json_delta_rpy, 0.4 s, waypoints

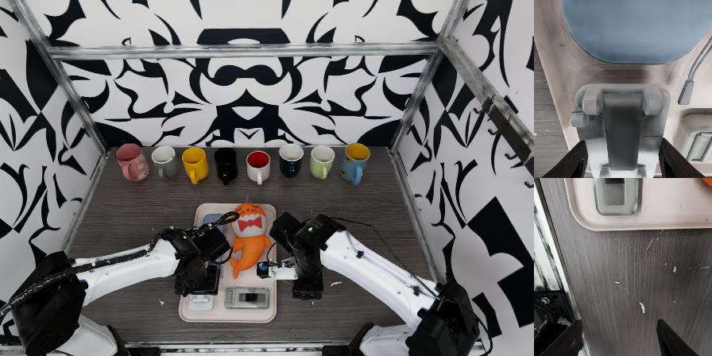R 154 -159 132, 0 -1 -100, 100 -2 0, 68. L 172 112 43, 1 0 -100, -2 -100 0, 65. Camera -118 -64 897, 62 -1 -78, -1 -100 0

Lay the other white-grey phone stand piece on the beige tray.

{"right": {"position": {"x": -0.1, "y": -0.1, "z": 0.0}, "rotation": {"roll": 0.0, "pitch": 0.1, "yaw": 0.0}, "grip": 0.74}, "left": {"position": {"x": -2.4, "y": 1.5, "z": -20.6}, "rotation": {"roll": 0.3, "pitch": 0.8, "yaw": -0.3}, "grip": 0.27}}
